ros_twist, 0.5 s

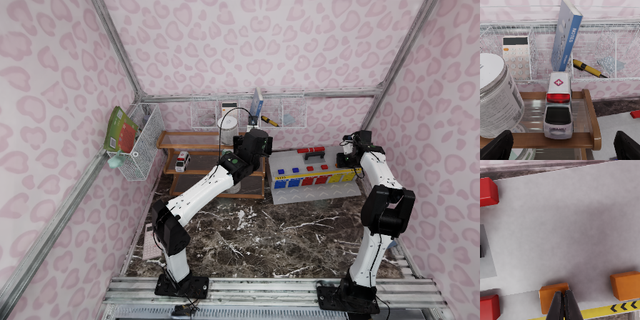R 527 -375 154, 53 1 -85, 1 -100 0, 0. L 455 45 372, 96 -1 -30, -1 -100 0, 88. Camera -133 25 898, 66 9 -74, 8 -100 -5

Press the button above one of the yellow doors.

right_twist: {linear: {x: 0.000, y: -0.002, z: 0.002}, angular: {x: -0.01, y: 0.00, z: 0.00}}
right_gripper: {position: 0.000}
left_twist: {linear: {x: 0.000, y: -0.001, z: 0.000}, angular: {x: 0.00, y: 0.00, z: 0.00}}
left_gripper: {position: 0.089}
